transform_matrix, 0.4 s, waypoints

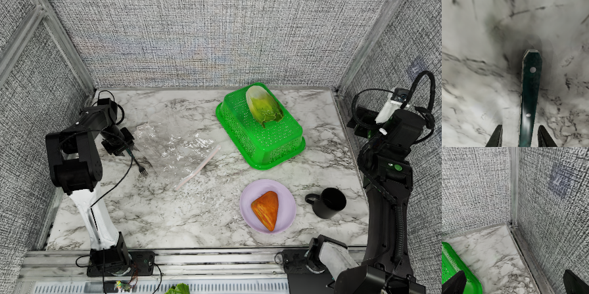R 341 -442 340, 89 -35 -28, -37 -93 0, 91. L 408 361 19, 5 -7 -100, 63 -77 9, 33. Camera -106 13 894, 52 -2 -85, -2 -100 2
right matrix: 0.261 -0.366 0.893 0.341 -0.098 -0.931 -0.352 -0.442 0.960 0.004 -0.279 0.340; gripper: 0.091
left matrix: 0.773 0.632 0.049 0.408 0.634 -0.770 -0.071 0.361 -0.007 0.086 -0.996 0.019; gripper: 0.033

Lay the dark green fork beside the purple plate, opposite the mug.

right matrix: 0.262 -0.366 0.893 0.341 -0.099 -0.931 -0.352 -0.442 0.960 0.004 -0.280 0.340
left matrix: 0.773 0.632 0.061 0.411 0.635 -0.769 -0.080 0.359 -0.004 0.100 -0.995 0.019
